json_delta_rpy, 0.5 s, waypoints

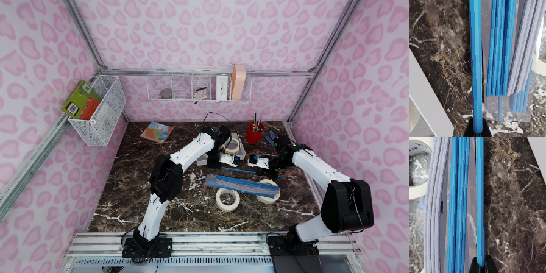R 289 -196 119, 8 49 -87, 98 -18 0, 4. L 325 4 118, -4 -15 -99, -98 19 1, 3. Camera -104 70 871, 64 -1 -77, -1 -100 0

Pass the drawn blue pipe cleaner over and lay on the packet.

{"right": {"position": {"x": -0.1, "y": 0.0, "z": 0.0}, "grip": 0.00}, "left": {"position": {"x": 1.0, "y": 2.9, "z": 1.0}, "rotation": {"roll": -0.1, "pitch": -0.1, "yaw": 0.5}, "grip": 0.20}}
